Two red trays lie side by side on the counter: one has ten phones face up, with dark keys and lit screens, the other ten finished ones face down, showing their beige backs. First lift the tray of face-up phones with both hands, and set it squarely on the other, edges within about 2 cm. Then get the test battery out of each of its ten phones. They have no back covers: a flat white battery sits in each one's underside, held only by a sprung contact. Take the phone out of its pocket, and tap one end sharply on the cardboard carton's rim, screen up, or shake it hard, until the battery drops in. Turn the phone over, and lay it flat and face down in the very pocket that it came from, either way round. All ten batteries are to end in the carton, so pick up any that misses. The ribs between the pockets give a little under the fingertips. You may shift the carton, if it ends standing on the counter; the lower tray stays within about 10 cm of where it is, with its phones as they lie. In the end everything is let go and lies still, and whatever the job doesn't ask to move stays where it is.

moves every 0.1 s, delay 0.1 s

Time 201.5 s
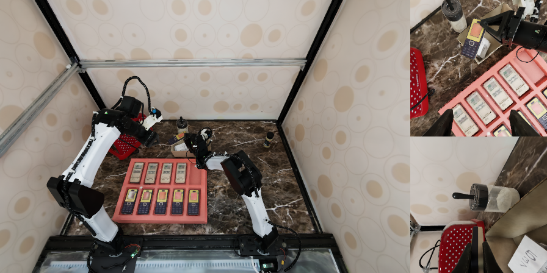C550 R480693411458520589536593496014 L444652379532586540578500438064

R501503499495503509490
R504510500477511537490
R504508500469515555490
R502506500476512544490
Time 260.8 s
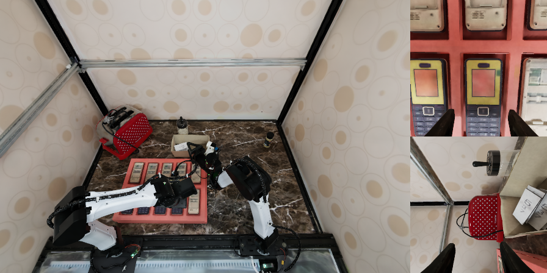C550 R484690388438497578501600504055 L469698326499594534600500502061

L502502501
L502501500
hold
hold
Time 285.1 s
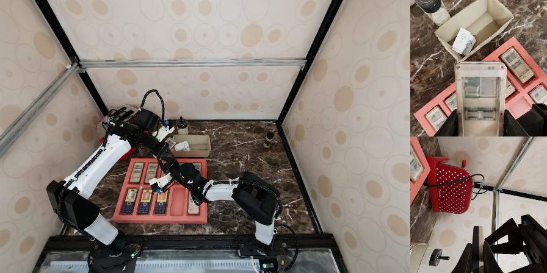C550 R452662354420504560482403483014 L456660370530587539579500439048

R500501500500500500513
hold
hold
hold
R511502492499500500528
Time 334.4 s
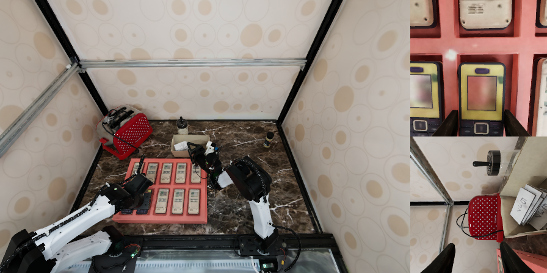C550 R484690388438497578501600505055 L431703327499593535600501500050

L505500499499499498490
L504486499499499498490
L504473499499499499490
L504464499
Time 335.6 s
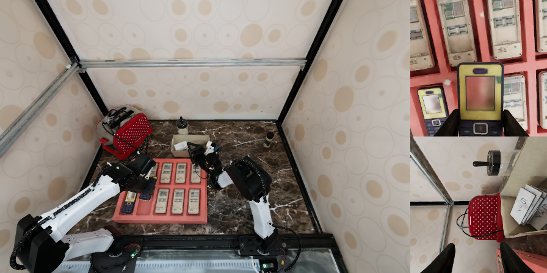C550 R484690388438497578501600505055 L438688339504595531599500484048

L526488541503520498490
L527488541503520498490
L527489540503520498490
L527489540502520499490
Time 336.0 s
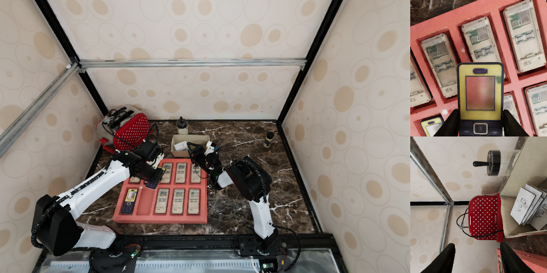C550 R484690388438497578501600505055 L446686351510595530594500467048

L526490540502520499490
L525491539502520499490
L524492536501520499490
L524492535500520499490
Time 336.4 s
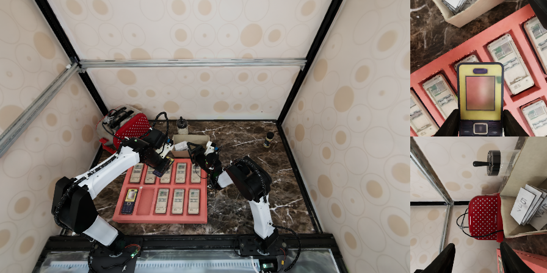C550 R484690388438497578501600505055 L453684364516594529587501450048

L524493533499520500490
L523494531499520500490
L516497519498515500490
R492500494500498500500 L508500507498510500490
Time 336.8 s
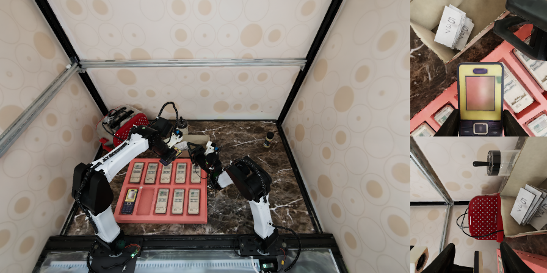C550 R484690388438497578501600505055 L461681376521594528576502435048

R486500489500496500500 L503501498497505500490
R483500486500495500500 L502500497497503500490
R485500488500496500500 L503500499
R487500489500496500500 L503499500
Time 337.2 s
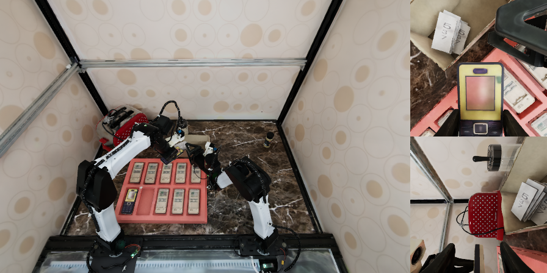C550 R482690386436497577501600505055 L462681377522594525572502431048

R489500491500497500500 L504500501
R489500491500497500500 L503501500
R488500490500496500500 L502501500
R489500490500497500500
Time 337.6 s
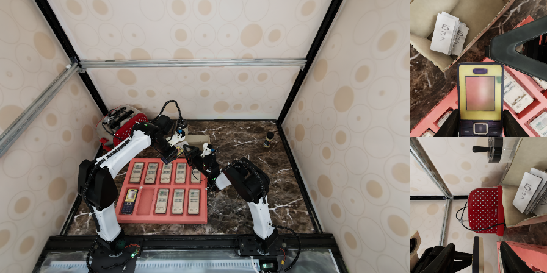C550 R479690384434497575501600505055 L462681377523594524572500430048

R490500491500497500500
R489500491500497500500
R492500493
R494500495
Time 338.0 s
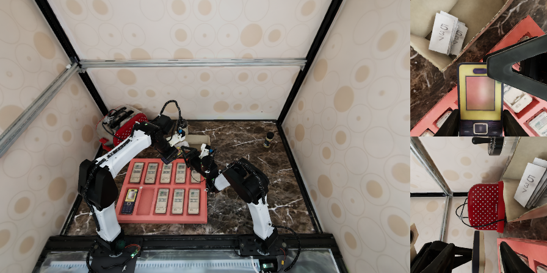C550 R477690382433497574501600505055 L462681377523594523572500430048

R496500496
R496500497
R496500497
R497500497
R498500499
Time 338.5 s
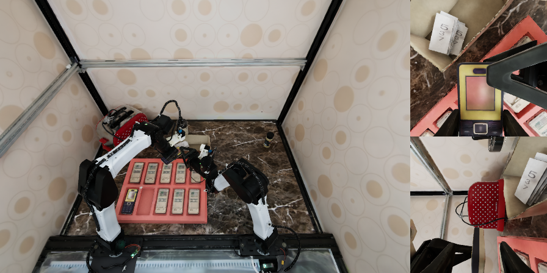C550 R476690381432497573501600505055 L462681377523594524572500430048

hold
hold
hold
R500500500500500500460
R500500500500500500460
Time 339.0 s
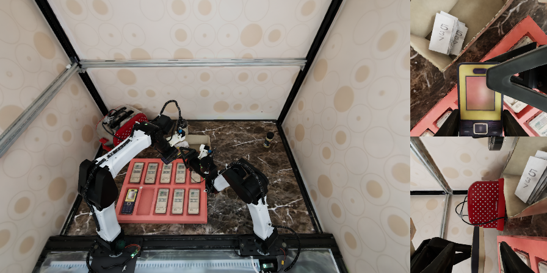C550 R475690381432497573501600505046 L462681377523594524572500430048

R500500500500500500463
R500500500500500500483
R500499500501500500486
R500499500501500499486
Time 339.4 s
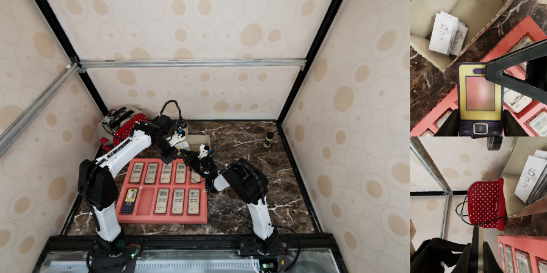C550 R475690381432497573500600504014 L463681377523594524572500430048

R500499500501500499486
L500500500501500500517
L500500500501500500517
L500500500500500500512
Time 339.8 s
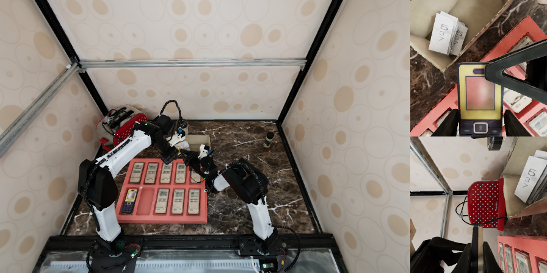C550 R475690381432497573501600504014 L463681377523594524572500430058

hold
hold
hold
L500485500
L500470500
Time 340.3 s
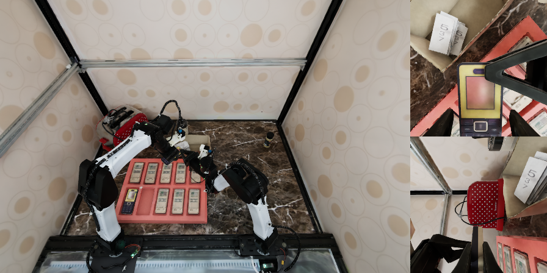C550 R475690381432498573502600505014 L463681377523594524572500430064

L499463499
L487467496501498499500
L475476493500496498500
L473484492499496498500
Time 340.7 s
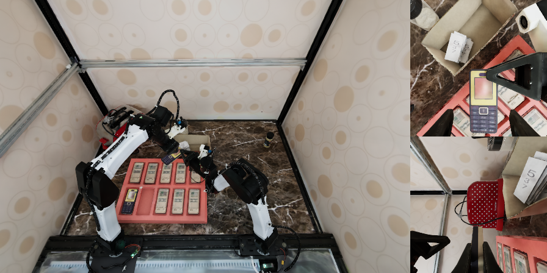C550 R475690381432498573502600505014 L463669380526592529572502431064

R502499511497503501490 L470473494503496496500
R503499522494507501490 L471467493505497494500
R503499525494507501490 L477471493504498495500
R505500530493510500490 L475470494505498494500
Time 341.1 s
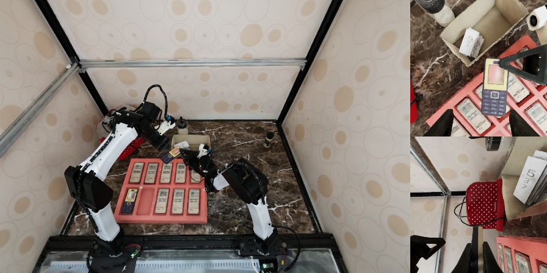C550 R474690383432499574501600502014 L453662381527590534577501436064

R510506534491512499490 L475469494505498494500
R510510531491511498490 L479471495505499494500
R511513534490512498490 L487476494505500495500
R511515537488513498490 L497483493503502497500
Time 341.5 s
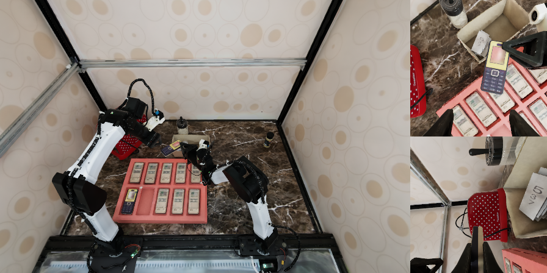C550 R475688391439503579500600496014 L445656381529587539580500440064

R509513529491511498490 L501490493502502498500
R510513528491511498490 L502492494
R510515526491511498490 L501493494
R509514528491511498490 L501493494
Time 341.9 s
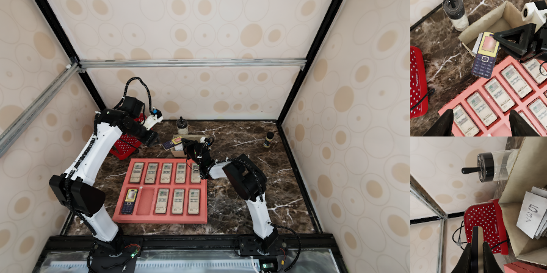C550 R476690398446510583500599488014 L444654381530586540580500439064

R510511521494509498490 L500493495
R510510518494508498490 L500495496
R509510516495507499490 L500499497
R508508517496507499490
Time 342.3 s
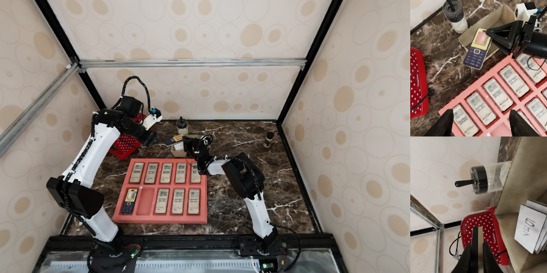C550 R476692403452516586501598482014 L444652379532585541579500439064

R508507517496507499490
R508507516496506499490
R508506515497506499490
R508506515497506499490
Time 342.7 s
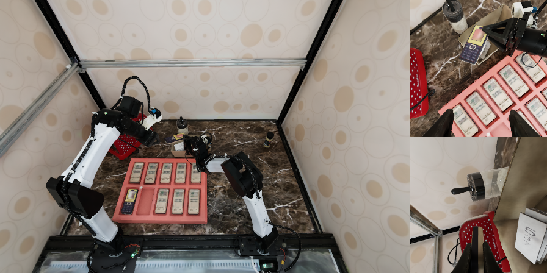C550 R477693406455519587500598478014 L444652379532585541579500438064

R508506513497506499490
R507505510498505499490
R507504508499504500490
R506503507499503500490
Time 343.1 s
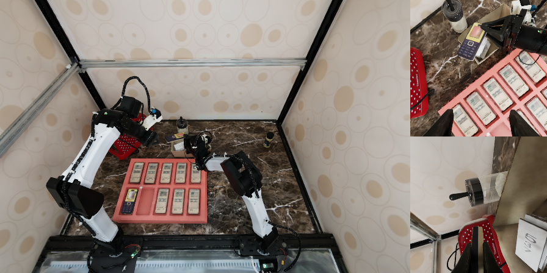C550 R477694408457522588500597476014 L444652379532586541579500438064

R506502507
R505501506510497479490
R505500505521492458490
R503500503530486441490
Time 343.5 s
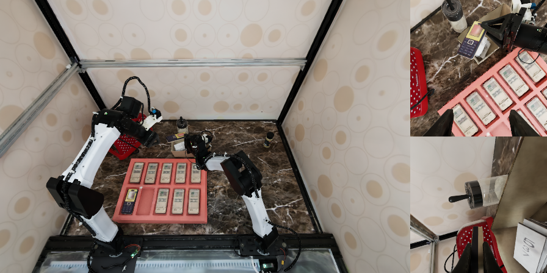C550 R478695409458522588508598479014 L444652379532586541579500438064

R501500502534483432490
R501500502516492469490
R501501502497503507490
R505509501479511537490
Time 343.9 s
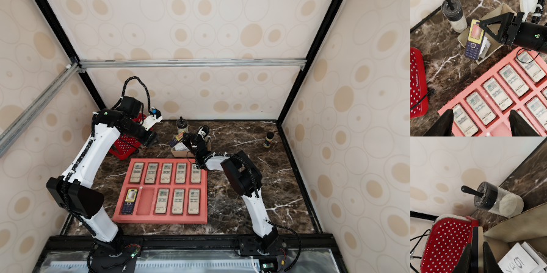C550 R479692411456518588548588506014 L444652379532586541579500438064

R505509500470516555490
R504506500486507524490
R503505500505498487490
R503504500520490456490
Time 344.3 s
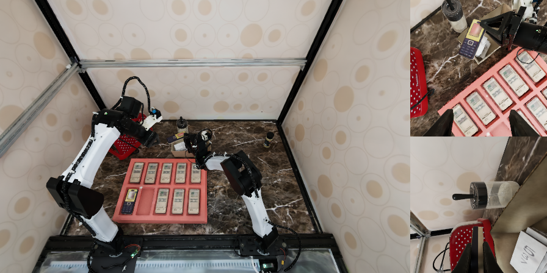C550 R479694410458520589518597486014 L444652379532586541579500438064

R503504500529485439490
R502504500513494472490
R502503500495503509490
R505510500477511538490
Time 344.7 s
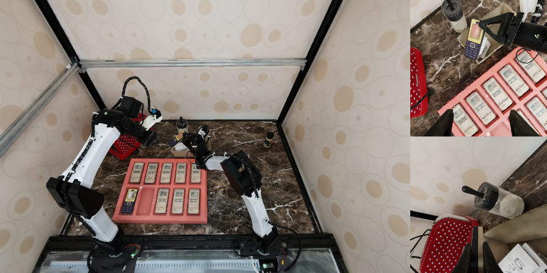C550 R479691411456518588548587507014 L444652379532586541579500438064

R505509500469515556490
R504507500486507524490
R503505500505498487490
R502505499520490456490
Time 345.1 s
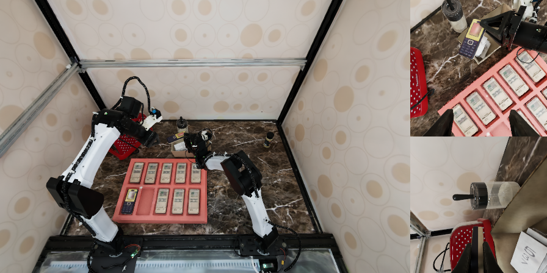C550 R479693410458520589518597486014 L444652379532586541579500438064

R502505499529485439490
R502505499513494472490
R502505499495503509490
R505510499477511538490
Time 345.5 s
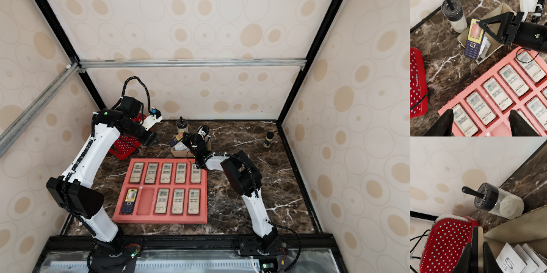C550 R479691411456517588548588507014 L444652379532586541579500438064

R504510499469515556490
R504509499486507523490
R504507499504498487490
R503507499520490455490
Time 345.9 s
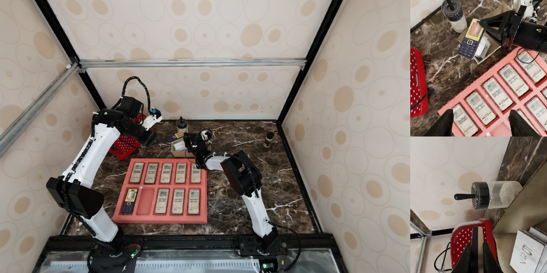C550 R478693410458519589517598487014 L444652379532586541579500438064

R503507499528486439490
R503507499512494471490
R503507499494503508490
R505510499477511538490
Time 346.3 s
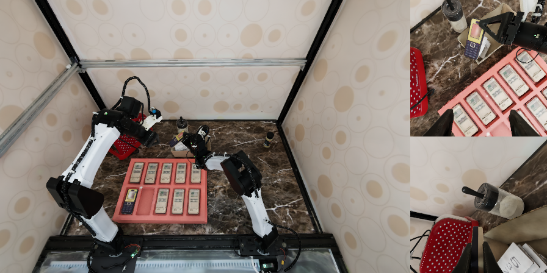C550 R479691411456517588548587506014 L444652379532586541579500438064

R504510499469515556490
R504508499486507524490
R504507499505498487490
R504507499520490455490
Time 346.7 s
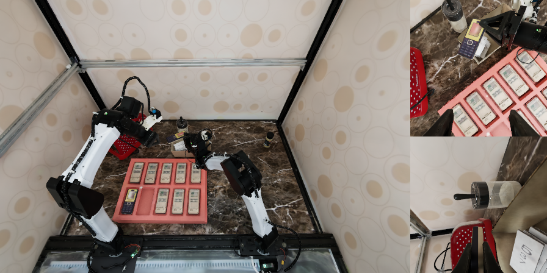C550 R478693410458520589517598486014 L444652379532586541579500438064

R504507499528486438490
R503507499512494471490
R503507499494503509490
R505511499477511539490
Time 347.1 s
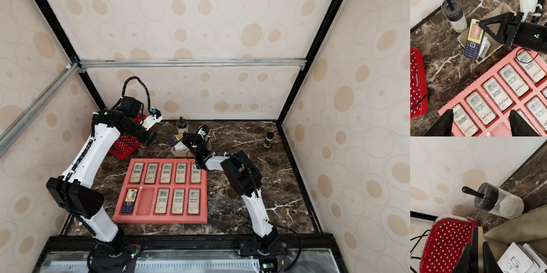C550 R479691411456517588548587506014 L444652379532586541579500438064

R505510499469515556490
R504509499475512544490
R504508499484508528490
R503508499491504513490
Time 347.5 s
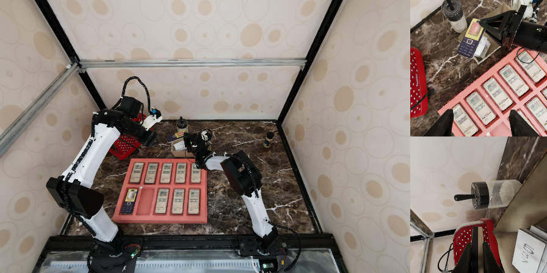C550 R478693410459520589508598482014 L444652379532586541579500438064

R503507499495502506490
R503507499497502502490
R503507499
R503507499
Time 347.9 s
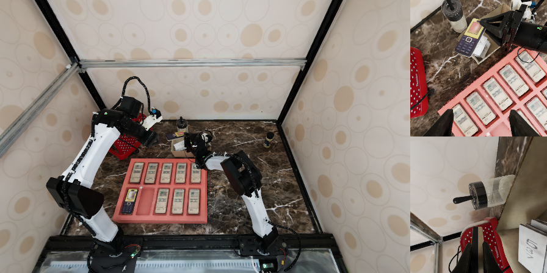C550 R478693410459520589499597477014 L444652379532586541579500438064

R503507499
R502507498
R502506499
R501504499
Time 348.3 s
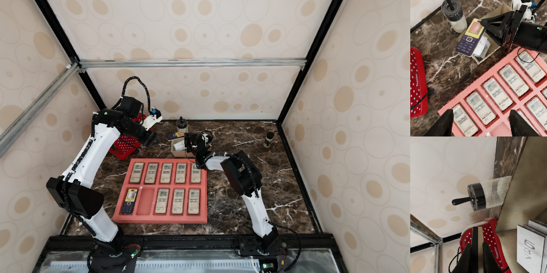C550 R478694410460521589499597476014 L444652379532586541579500438064

hold
hold
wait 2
R495489490503497497490
R491479480506496495490
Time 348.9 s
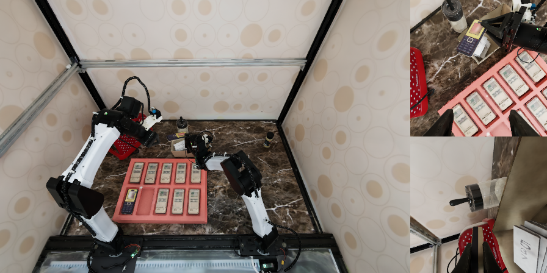C550 R479695410460522589500597476014 L444652379532586541579500438064

R487467472509494493490
R487457477510495497490
R483441476514494499490
R484438475514494498490
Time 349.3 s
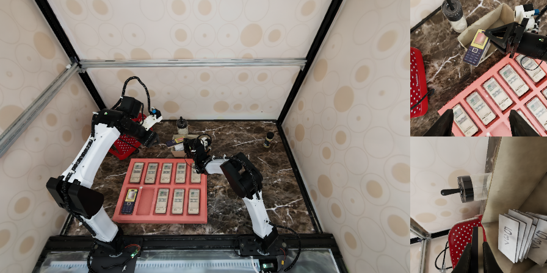C550 R477696403458525587509597477014 L444652379532586541579500438064

R485440470515494496490
R487449477512495498490
R487452473513495497490
R487456470513495496490
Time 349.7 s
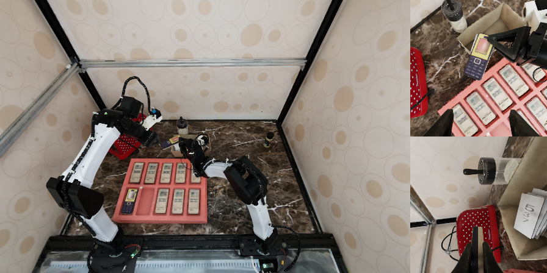C550 R473686396454519587515598487014 L444652379532586541579500438064

R490462474511496497490
R487459474516493496490
R488458475519491494490
R488461471523489491490
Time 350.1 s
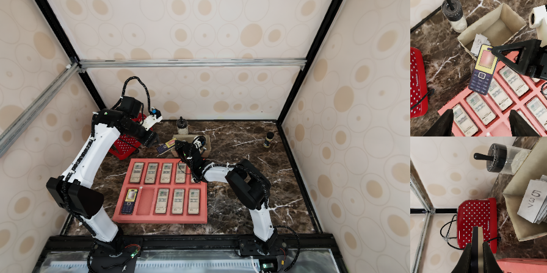C550 R470683389450516585524597496014 L444652379532586541579500438064

R484460467524487490490
R481457463526485491490
R479456461526485491490
R479456460527485491490
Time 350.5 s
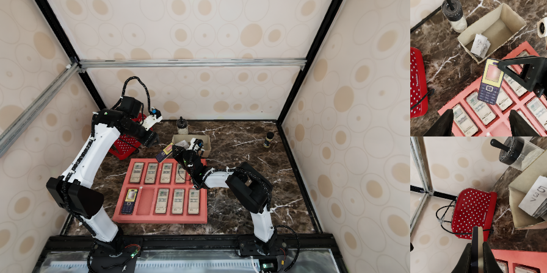C550 R468682381443511582539591514014 L444652379532586541579500438064

R479457459527484491490
R480458458527484491490
R480459458526484491490
R480459457526484491490
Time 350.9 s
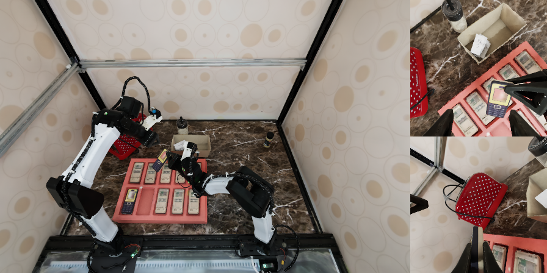C550 R463679371433506574548579537014 L444652379532586541579500438064

R480460457526484491490
R486464468538488480490
R492467480550491469490
R497470489560494460490
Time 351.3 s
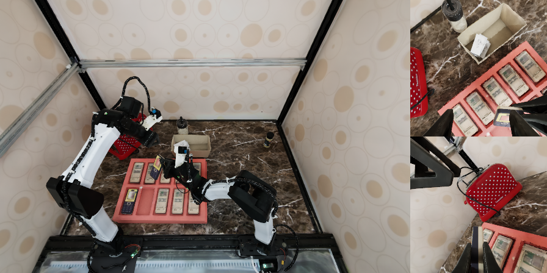C550 R458675362424502565555557561014 L444652379532586541579500438064

R499471492565495455490
R499471492568495453490
R499470492569495452490
R499471492569495452490 L508501494
